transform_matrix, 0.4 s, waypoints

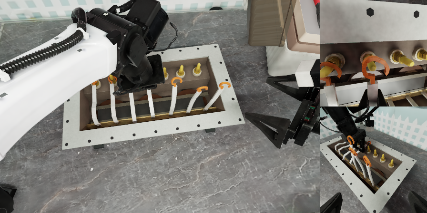R 268 -196 208, 62 70 -35, 74 -67 -1, 93. L 384 26 102, 23 -18 -96, 3 -98 19, 10. Camera 102 23 565, 42 -5 -91, -9 -100 1
right matrix: 0.242 0.745 0.622 0.268 0.252 -0.667 0.701 -0.196 0.937 -0.012 -0.349 0.208; gripper: 0.093
left matrix: 0.973 0.032 0.227 0.384 0.074 -0.982 -0.176 0.026 0.217 0.188 -0.958 0.102; gripper: 0.010

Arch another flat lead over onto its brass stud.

right matrix: 0.243 0.745 0.621 0.268 0.252 -0.667 0.701 -0.196 0.937 -0.014 -0.349 0.208
left matrix: 0.983 0.041 0.180 0.376 0.072 -0.983 -0.169 0.027 0.170 0.179 -0.969 0.095; gripper: 0.000
